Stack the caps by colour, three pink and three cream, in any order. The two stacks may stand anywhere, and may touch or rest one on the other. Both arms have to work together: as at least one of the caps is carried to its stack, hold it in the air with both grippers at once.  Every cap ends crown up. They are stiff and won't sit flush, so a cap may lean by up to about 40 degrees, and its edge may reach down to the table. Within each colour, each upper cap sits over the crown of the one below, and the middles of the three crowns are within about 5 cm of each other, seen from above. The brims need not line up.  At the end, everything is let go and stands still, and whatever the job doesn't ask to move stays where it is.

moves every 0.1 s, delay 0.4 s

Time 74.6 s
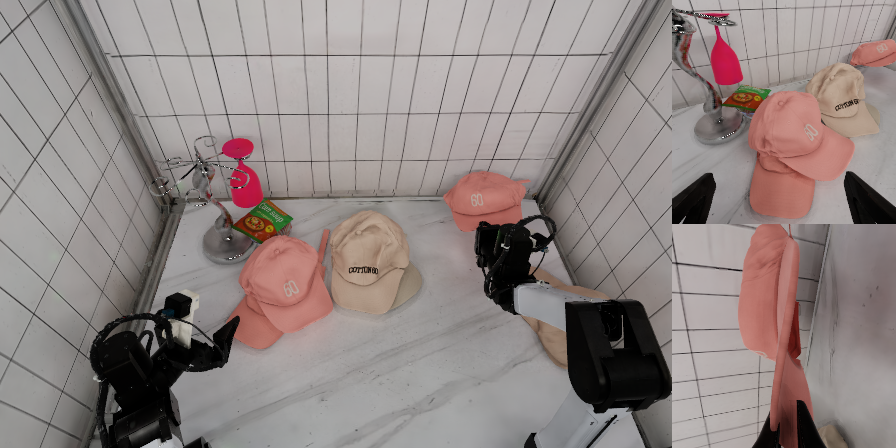C550 R585683401503530595512595470010 L441671336538525589592499461091

R418479485501467508490
R412484484503464509490
R410487482505463509490
R409497480506462509490 L501506508
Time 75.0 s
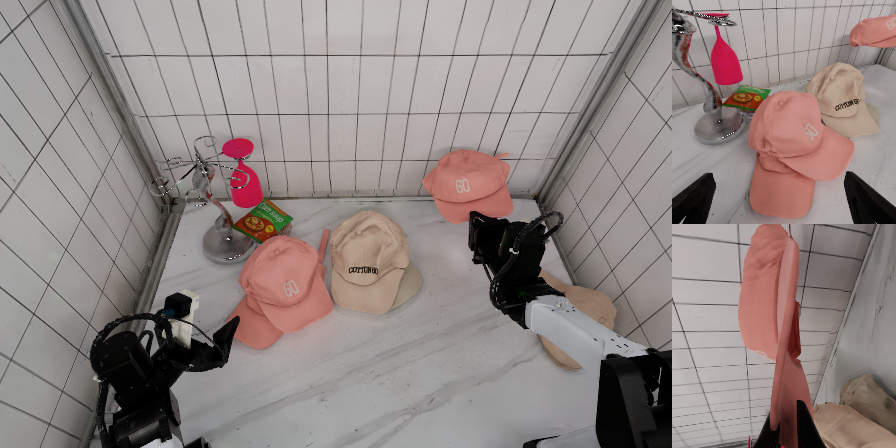C550 R568665393480522596513597481010 L441671336538525589592499461091

R409504478507462509490 L502512516
R411510474508462509490 L505524529499501500500
R413510470509462509490 L506533538498500501500
R418513468511463510490 L505534544499499503500
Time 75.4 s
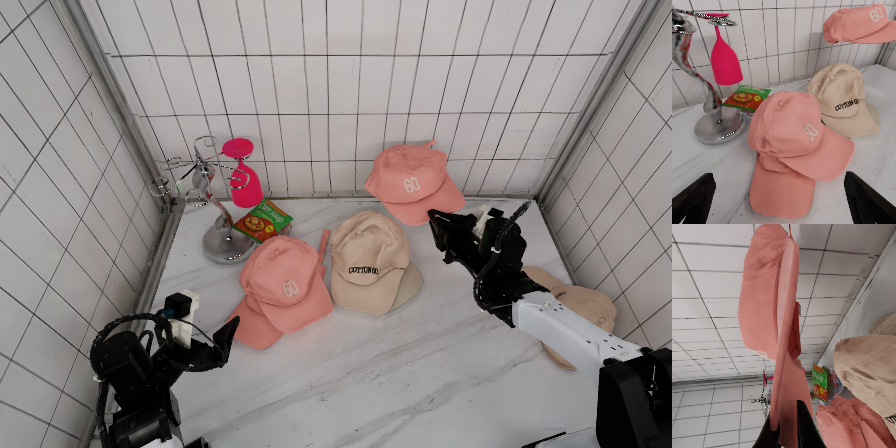C550 R541661388446515583511599490010 L441670337538525589592499461091

R422516466511464510490 L503529547502497504500
R436523469510469509490 L500518541506496504500
R448527471509473508490 L499512533508495504500
R467525479508481506490 L498499520509495503500
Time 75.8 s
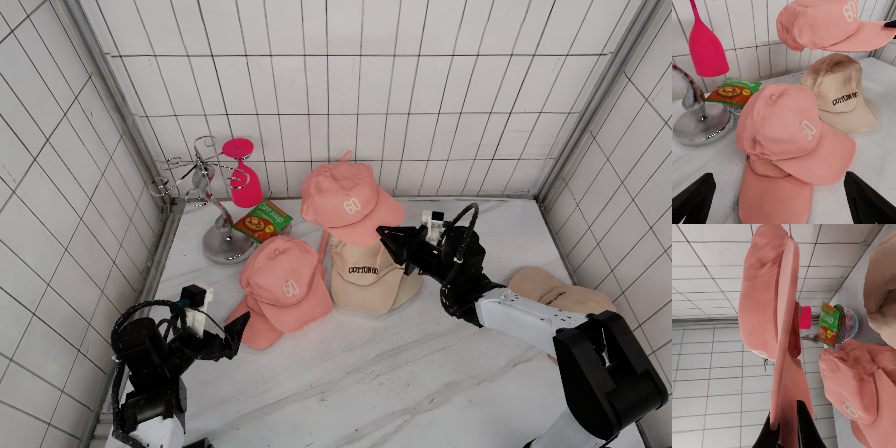C550 R513669380418508557507600497010 L445682346544531584589494455091

R480523484506487505490 L497494512508496502500
R490511490505493504490 L496494506505497501500
R494503493504496504490 L497499502502497501500
R496499495502498503490 L498503501
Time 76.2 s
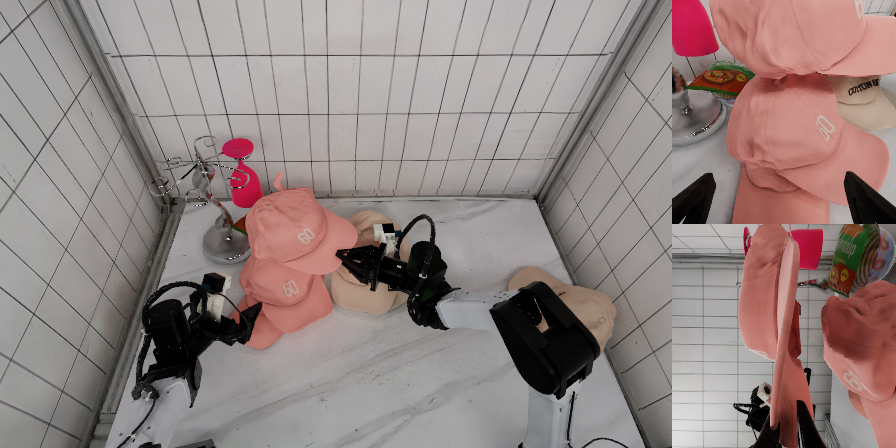C550 R495680372405500531501600504010 L447690356543533584590496456091

R496501496 L498504500
R496505496 L500504500
R496507496 L500504499
R497508497 L501502500
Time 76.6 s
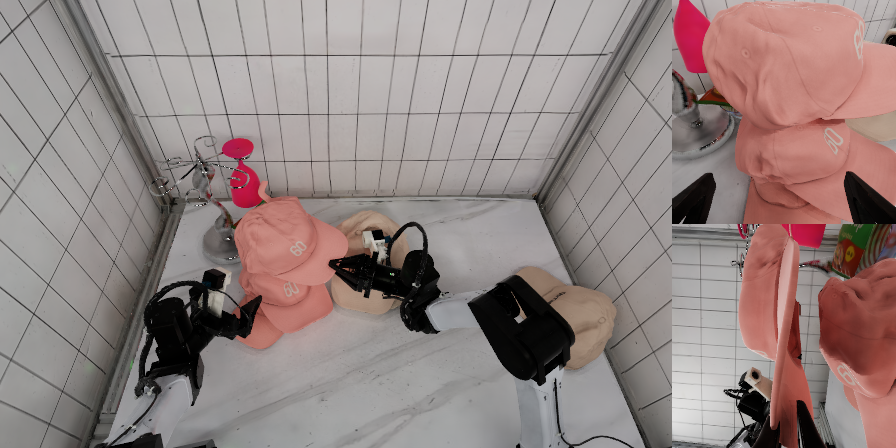C550 R494681370404496526498600509010 L446688358540529587591500458091

R498508499 L500502500
R500505500
hold
hold
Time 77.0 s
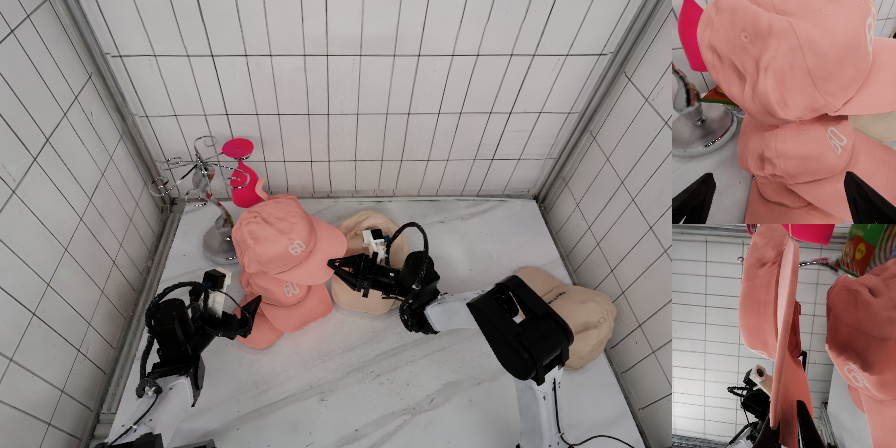C550 R493682369403494525497599509010 L446689358539530587591500459091

hold
R501509500500498500490 L502501503
R502517500500497501490 L504502507501500499500
R502524501499496501490 L505502510
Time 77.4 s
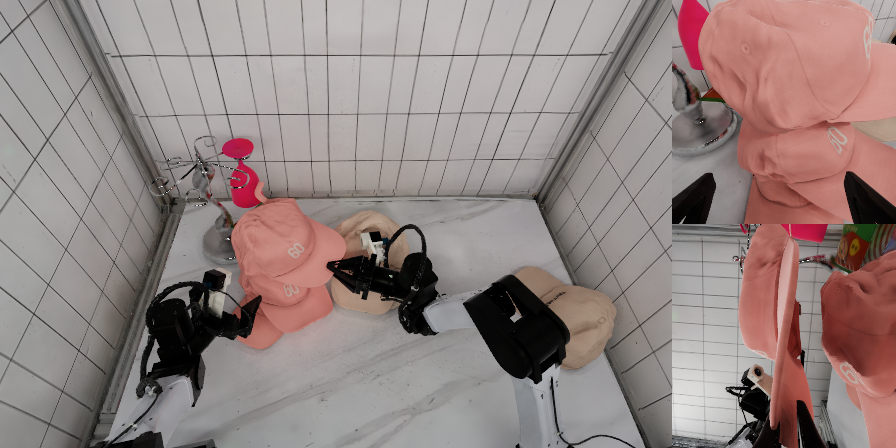C550 R493683369403495525497600508010 L446689358539530587591500459091

R503524501499496502490 L504500512
R503514501500497502490 L503497513503498500500
R504505503502499503490 L503494514504497500500
R504503503 L503492516504497501500
R504504504 L502491517504497501500
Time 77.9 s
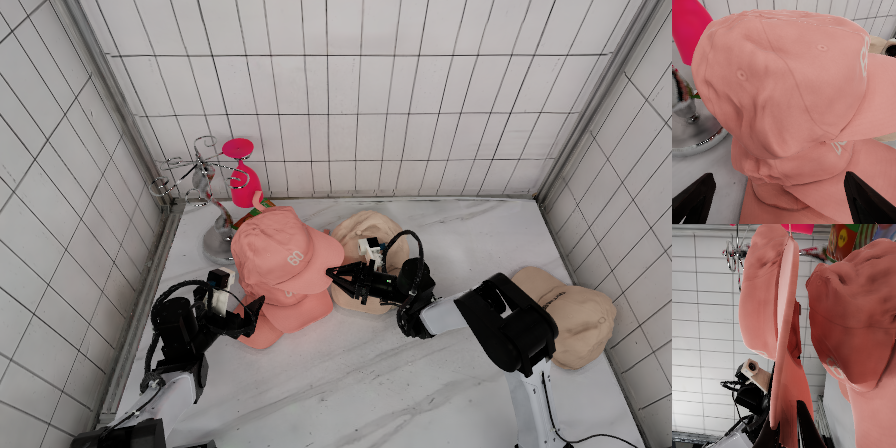C550 R492691368402496521497600505010 L447692360540531586591498458091

R504503504 L501491519504498500500
R503503504 L501490520505498500500
R503502505 L502490519505498500500
R503502505 L503489517505499501500
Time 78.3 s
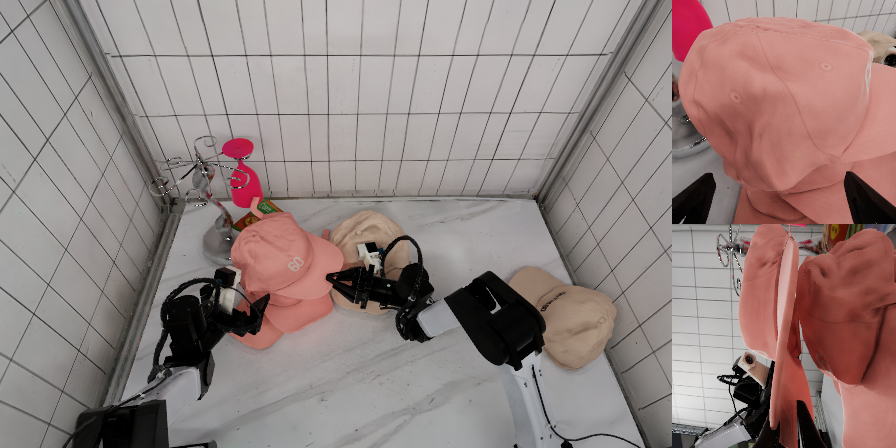C550 R492693368402493519494600507010 L450694362539532586591498459091

R503502504500501499514 L501487514504499501500
R503502503 L498487511504499501500
R502503502 L498488509504499500500
R501503501499500499491 L498490507503499500500
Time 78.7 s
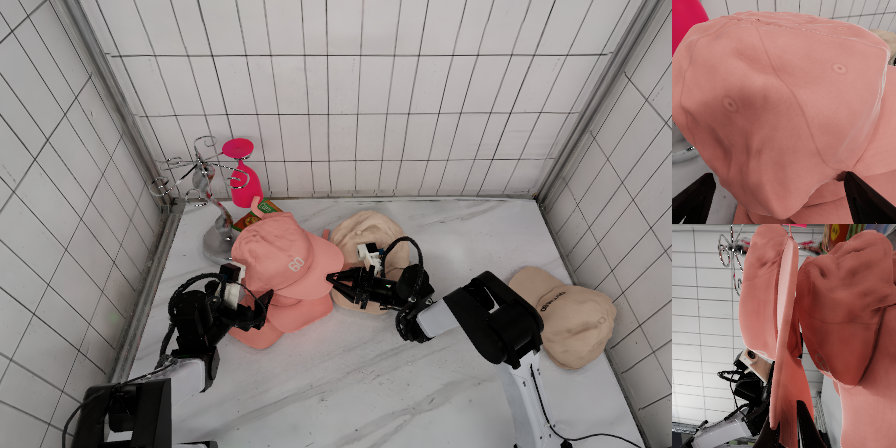C550 R493693368402492520494600507010 L451695366539531587592498460091

R500503501499500499491 L498491507
R500503501499500499495 L498491506
R501503501 L499493505
R501504500 L499495504
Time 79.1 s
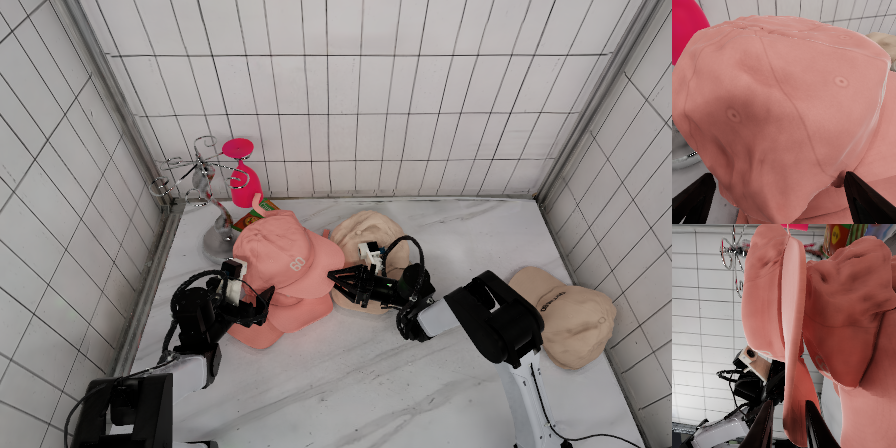C550 R493693369402492520494600508019 L451694367538530587592499460091

R501503500 L499498502
R501503500499500499506
R501502500499500499506
R500502500500500500516
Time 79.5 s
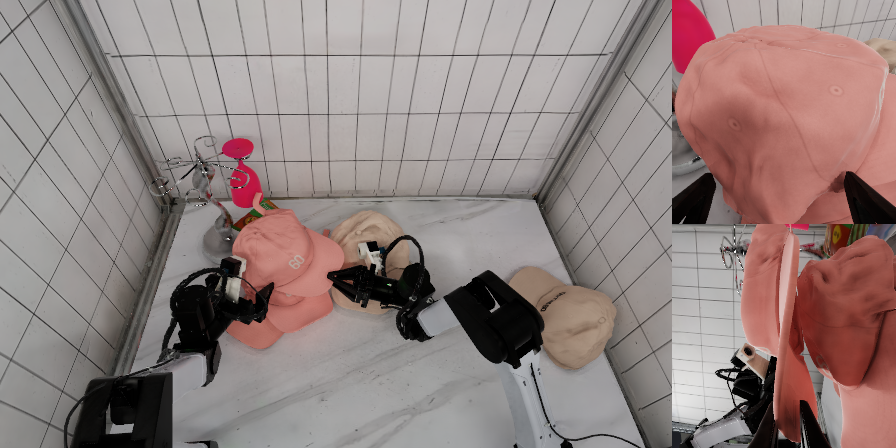C550 R493692369402492520494600508014 L450692368538529588592499461091

R500501500500500500513
R500501500500500500540
R500501500500500500535
R499501500500500500540
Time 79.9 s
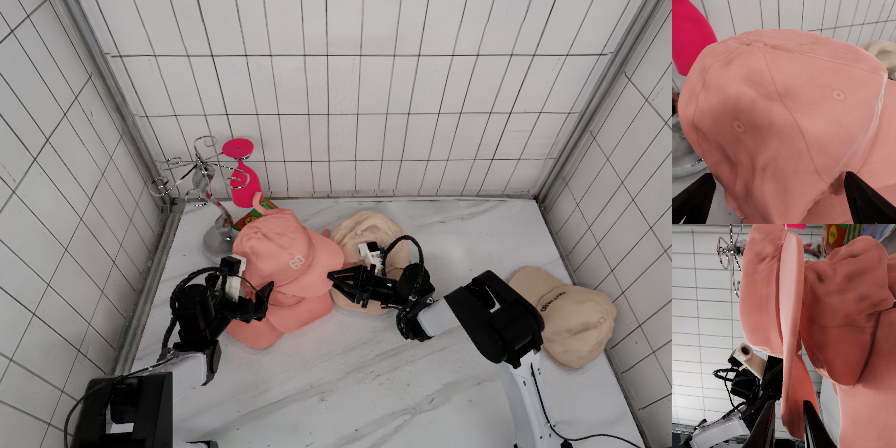C550 R493693369402493520495600507025 L450692369538528588592500461091

R499501500500500500524
R499501500500500500513
hold
R508501498 L500499498
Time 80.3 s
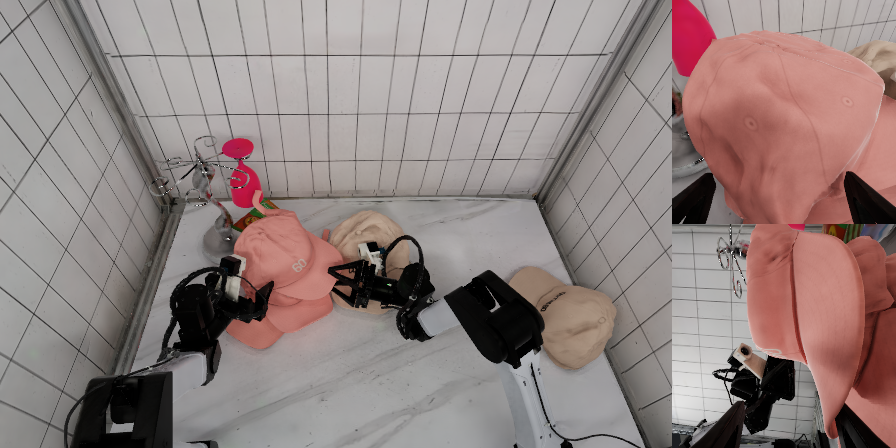C550 R493693369402493520495600507076 L450692369538528588592500461091

R516501496 L499499496
R516500496 L499499496
R518497495 L500499495
R516492494 L499498493
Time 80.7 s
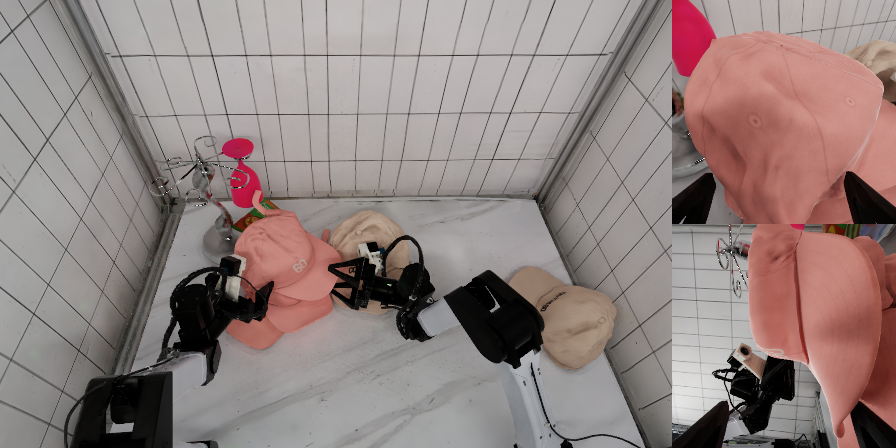C550 R493693369402494520495600507089 L450692369538528588592500461091

R517492493 L499498493
R516491494 L499500492
R514489495 L499503492
R512487496 L500504491
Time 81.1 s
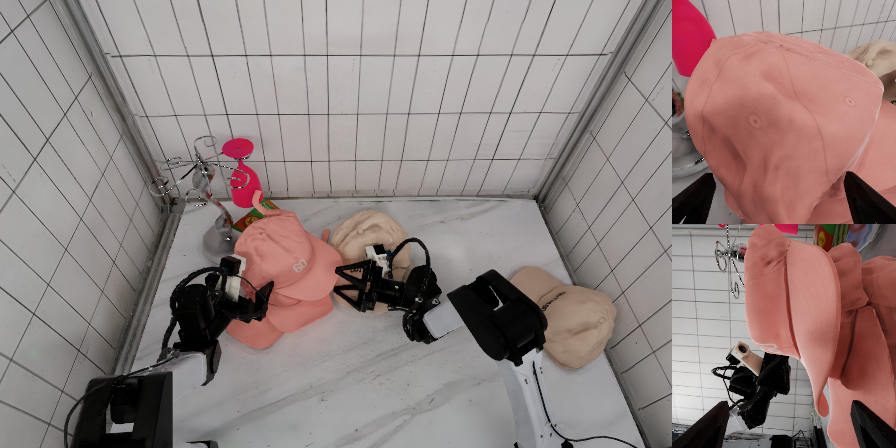C550 R498696368402494520496600507089 L450692369537528588592500461091

R511486496 L500505490
R511486496 L500505490
R510486496 L500506490
R507485496 L501507491497501500500
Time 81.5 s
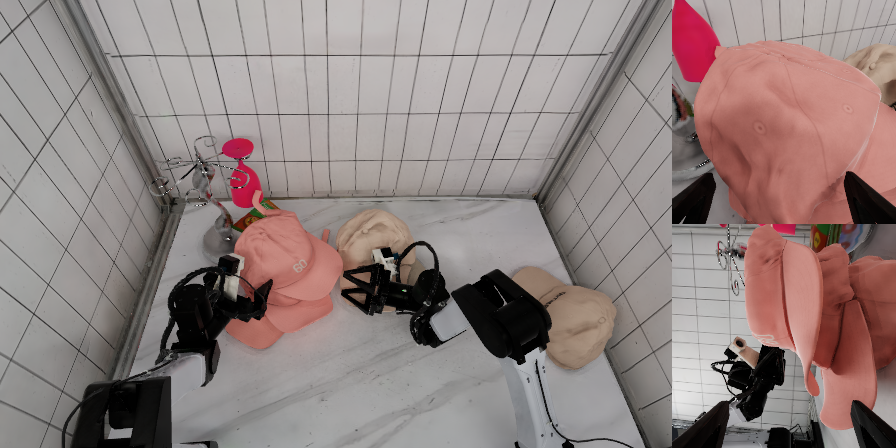C550 R502697367402495520496600507089 L450690369537527589592500462091

R504483497 L501507491497502500500
R502483497502500502500 L501507491497502500500
R502483497502500503500 L501507492
R502483497502500502500 L502506493
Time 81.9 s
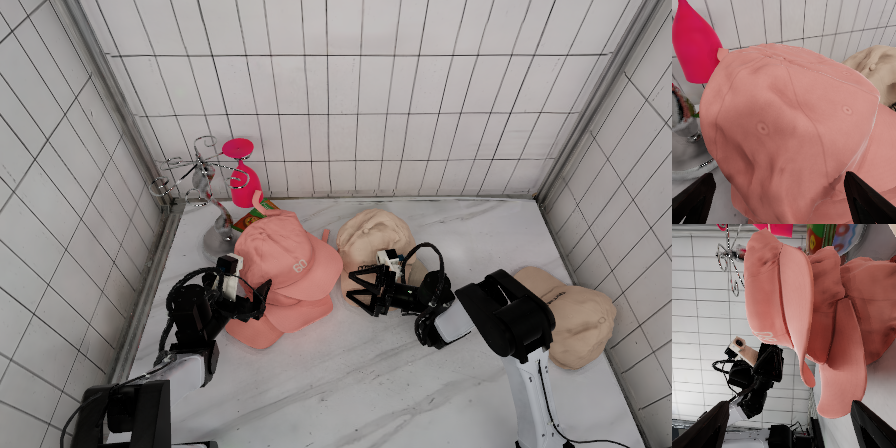C550 R505698367402496520497600505089 L449689368537526589592501462091

R502483497502500502500 L502504496
R501485498 L501503498
R501490500
R501498500
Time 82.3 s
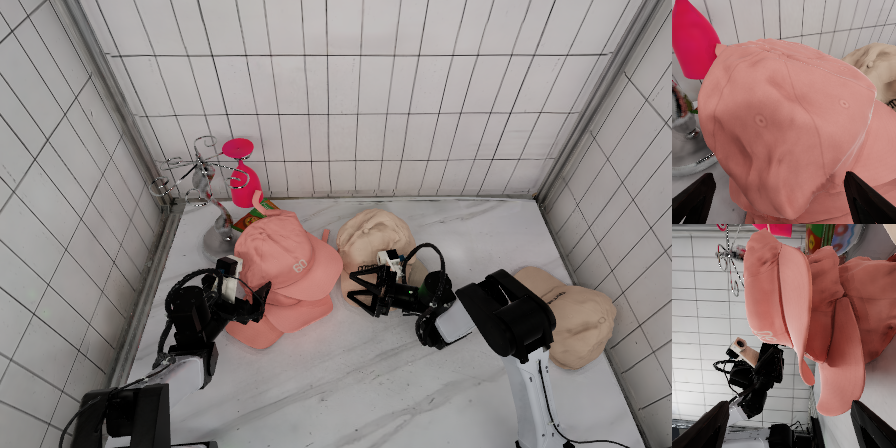C550 R505698366402495520496600505089 L450691367538528588592499461091

hold
hold
hold
hold
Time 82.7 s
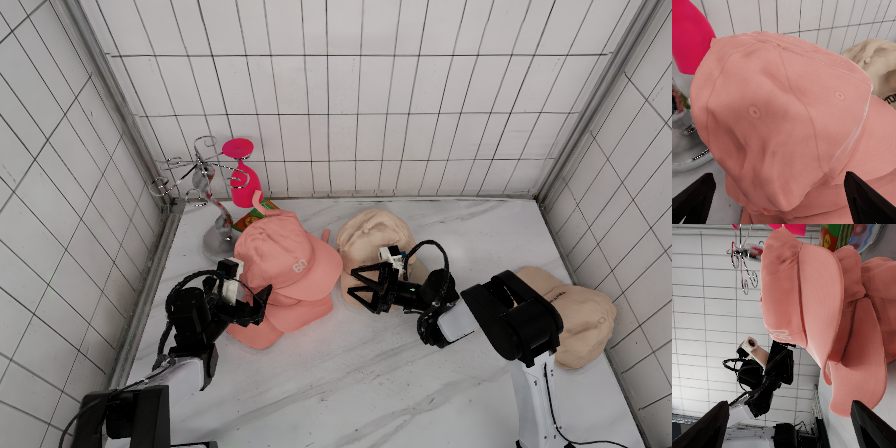C550 R505693366402493520494600508089 L450691366539529588592499460091

R501500498 L497498494
R502500496 L494496488
R503498493 L491494481
R504495492 L491493478
R504492493 L493497478
R504492494 L495500479
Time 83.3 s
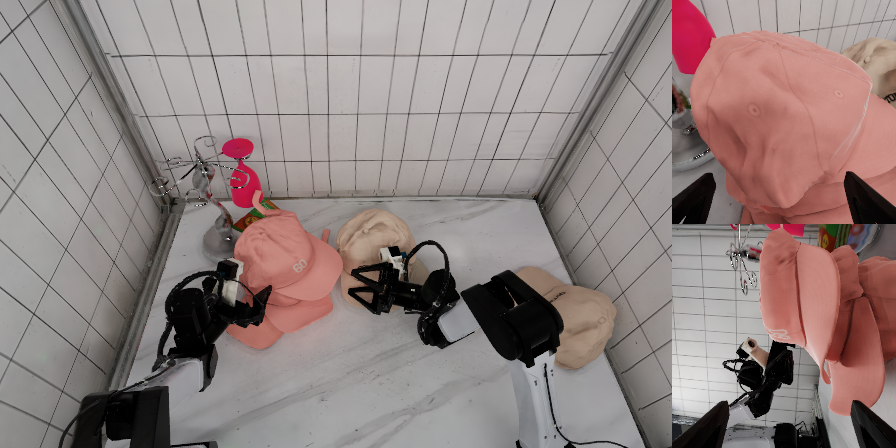C550 R506694366402494520495600506089 L449691364538528588592499461091

R507484487500502501488 L496491480496501499500
R509475479498505501488 L495479480496501499500
R508478473492515501480 L501457482494501500500
R506487474486525501487 L506439486493501500500
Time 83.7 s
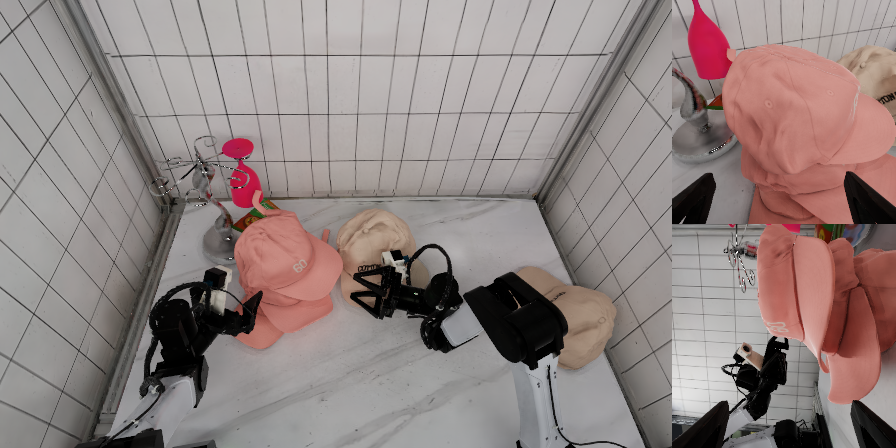C550 R507693363402494520495600506089 L445687358537526589592501462091

R502511478479533499481 L512431480490501500500
R504528488475540496487 L516437471486499500500
R513537499477546493480 L516450458482498500500
R521540502480549490487 L513458449481496501500
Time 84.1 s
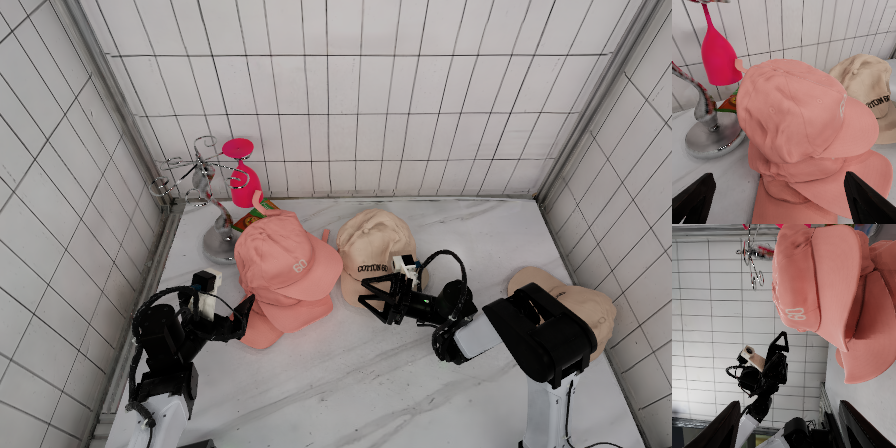C550 R511685353405494529494600502065 L444672353536524590593503462091

R531539503486552488493 L507466449483495501500
R538537502490553485500 L504471453484495500500
R541532505496553483500 L500480465486495499500
R541526508501553482500 L499487474488495499500
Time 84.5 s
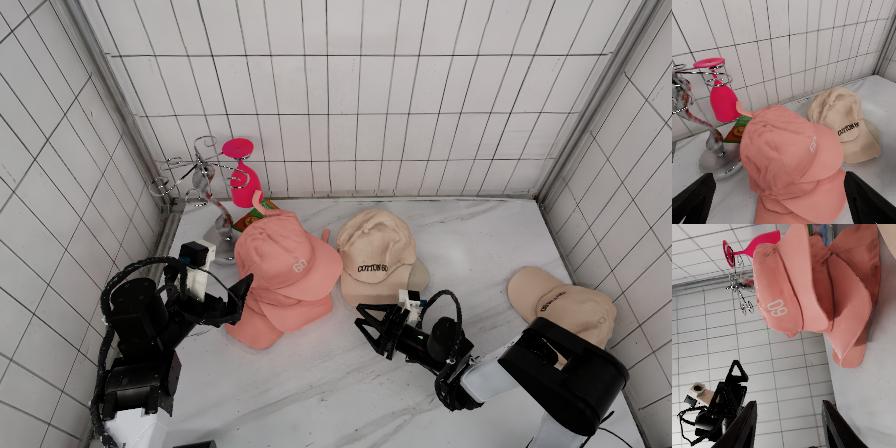C550 R509692344419508558496598482040 L450644343538527589591505460091

R532529523504544484500 L498500487489496499500
R522537534504535486500 L498505495491497499500
R518540534502523489500 L496506500493497499500
R514531529502515494500 L497503502495497499500
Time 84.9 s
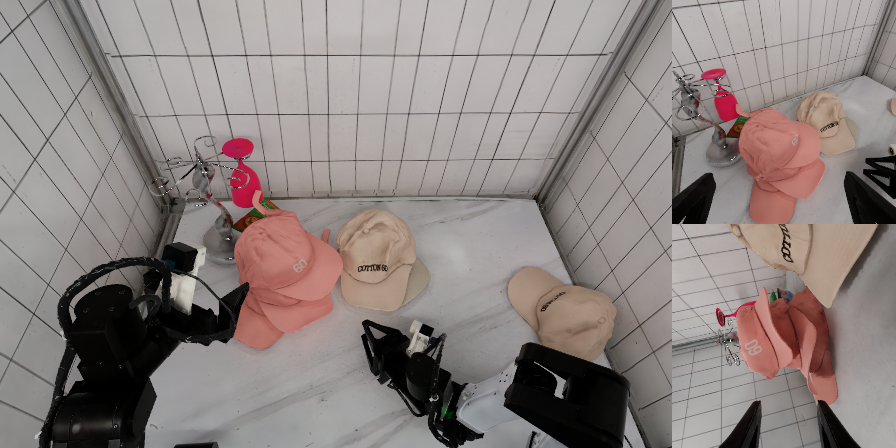C550 R515700341452520586499597476040 L453630329536531588592504461091

R508513517503508498500 L498499501498497499500
R503505508503504498500 L498496501
R501503503502502498500 L498496502
R501505501501502497500 L499497502
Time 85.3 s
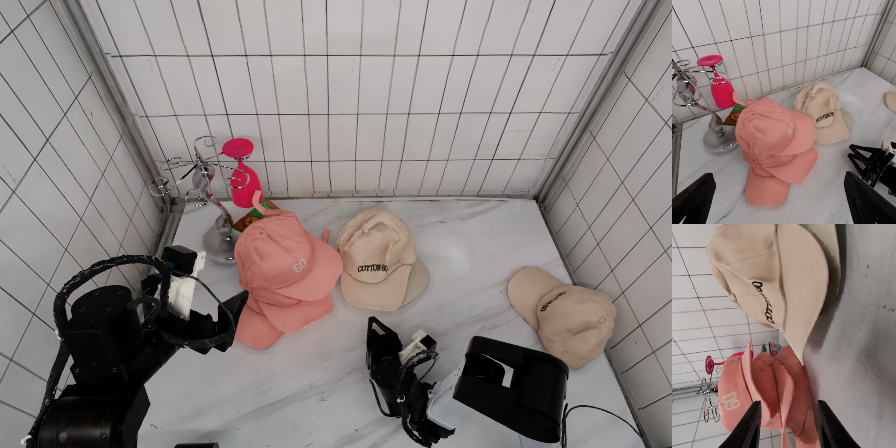C550 R519711350479523595504597478040 L453632327536538586592501461091

R502507501500502496500
R502509500499502495500
R502508501499502496500
R501506500499501497500
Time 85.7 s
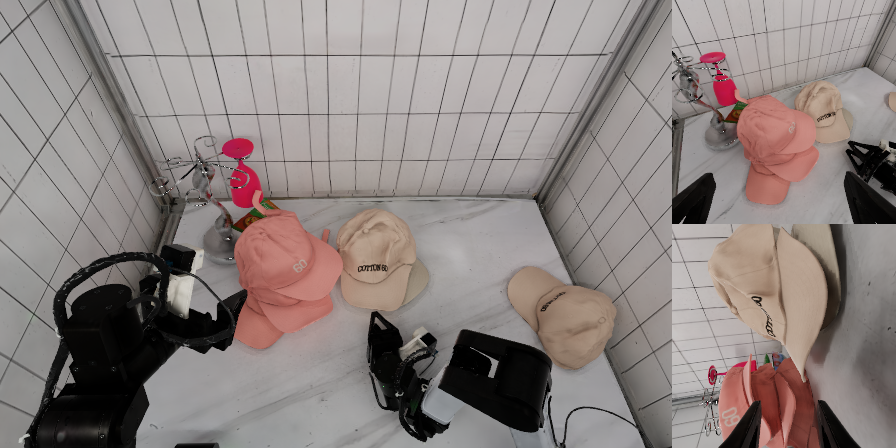C550 R519710352480519596501598480040 L452631328534538586593500464091

R501505500499501497500
R501504500
R501502500
hold
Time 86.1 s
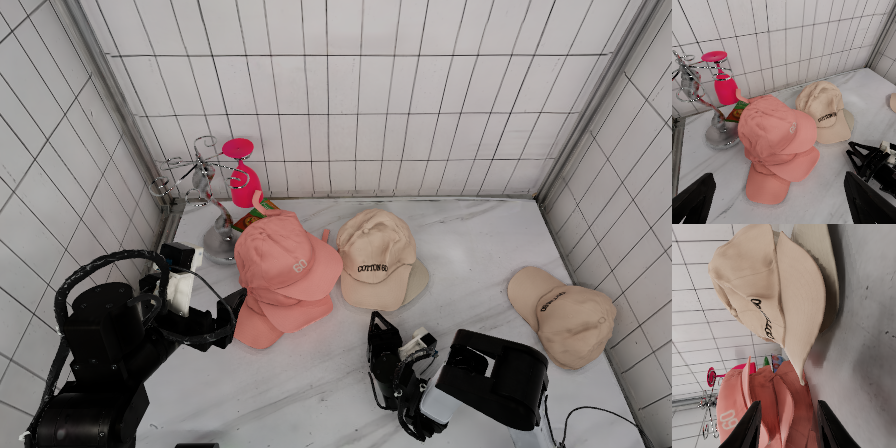C550 R520712353482520596503598481040 L452632328533538586593500464091

hold
hold
hold
hold
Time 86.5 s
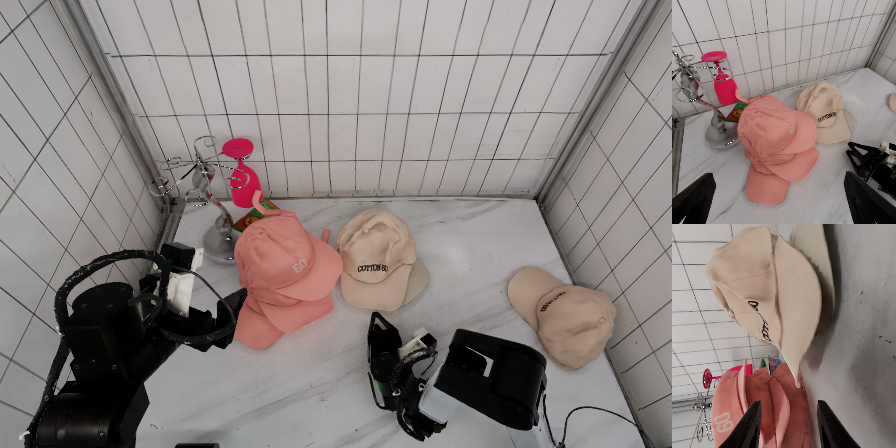C550 R520713353484521596505598480040 L452632328533538586593500464091

R510497500500500500508
R521494500500500499508
R536485506498500493514
R545471516498501489509
R552459527495500483514
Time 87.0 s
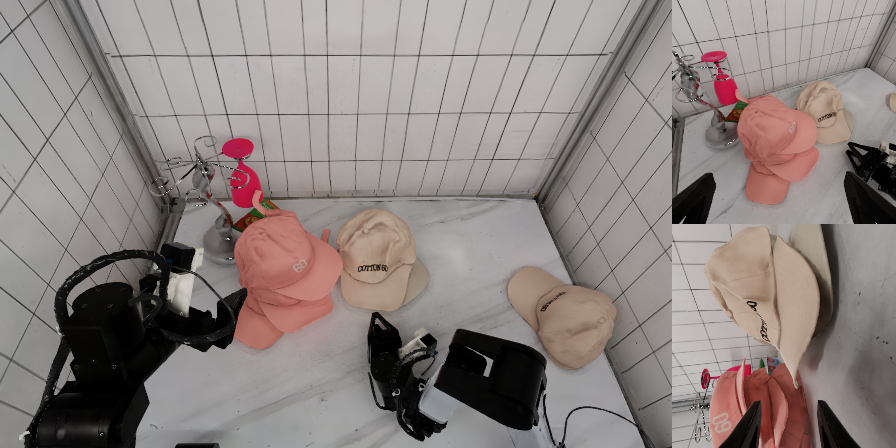C550 R521713353484521596505598479043 L452632328533538586593500464091

R558463530490499475509
R566475524483497468514
R569487517477495465509
R571496507473492466514
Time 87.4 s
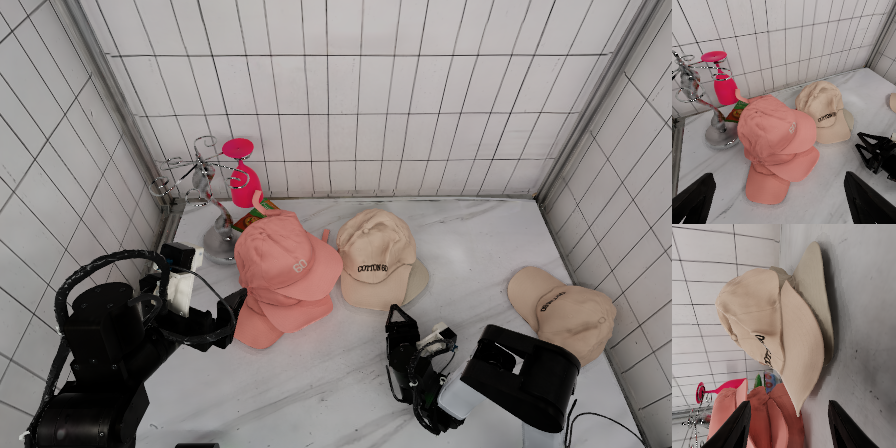C550 R536705358492523597512597478060 L452632328533538586593500464091

R573501499471491468509
R573506487470489473514
R571506479469488477509
R568506468471487483505
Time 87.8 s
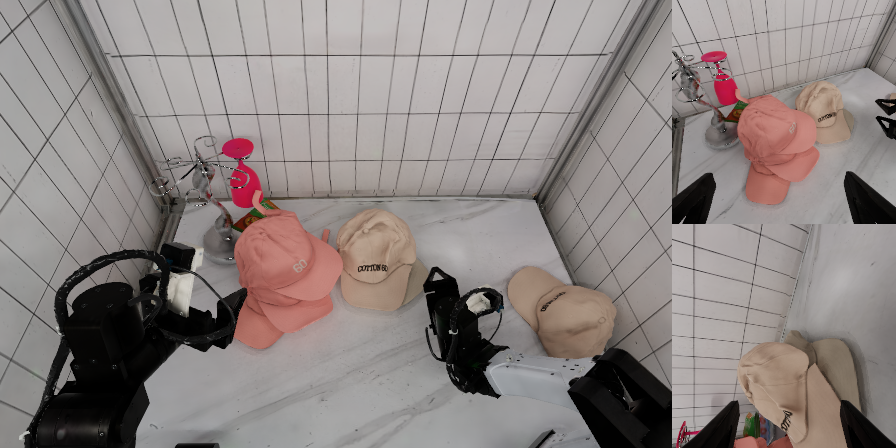C550 R562692369507535593535587465077 L452632328533538586593500464091

R564503462472485487500
R558503452475484492500
R553501447478483496500
R544500439483482500500
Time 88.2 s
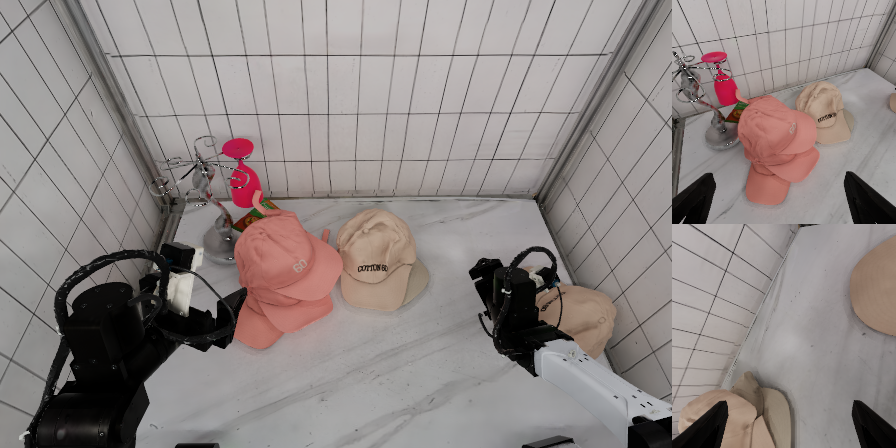C550 R592691366519556581553563444090 L452631328533538586593500464091

R537498436488481503500
R527501433498481504500
R519503433506481504500
R507518454513482502500
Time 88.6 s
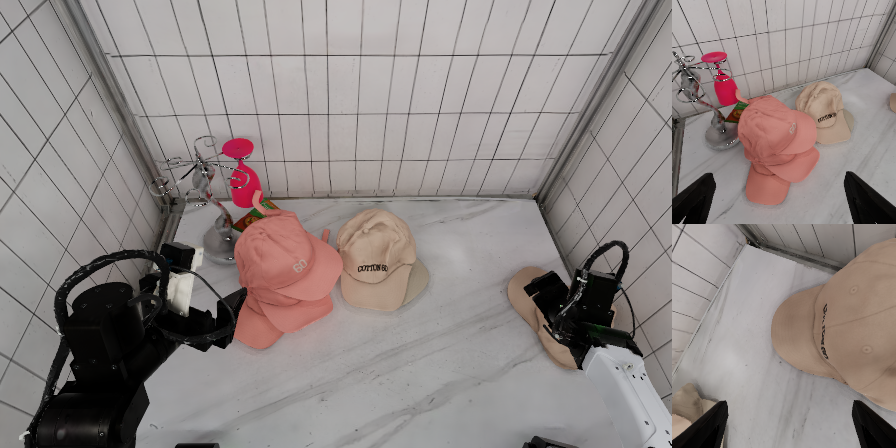C550 R619692350522573565559544432090 L452631328533538586593500464091

R497534477516482500500
R487534508515483499500
R494522524514487496500
R501500527513491493500
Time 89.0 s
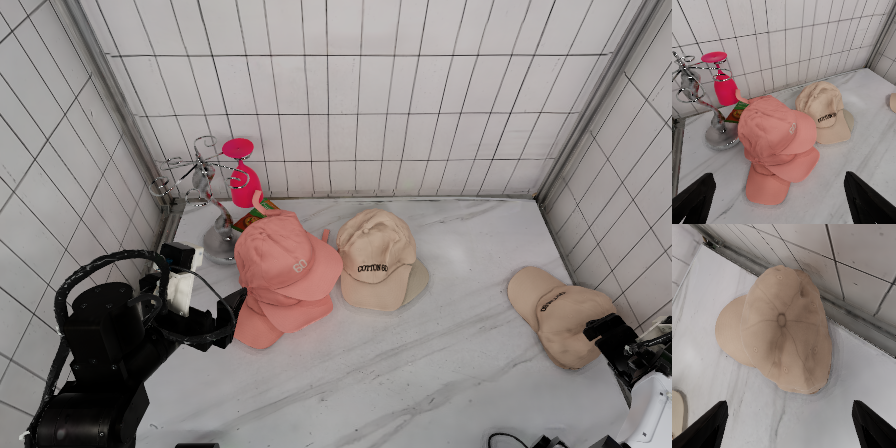C550 R637694325520576562557543430090 L452631328533538586593500464091

R504491521511494493500
R503488513509497495500
R499491509507498498500
R496493508506498500500
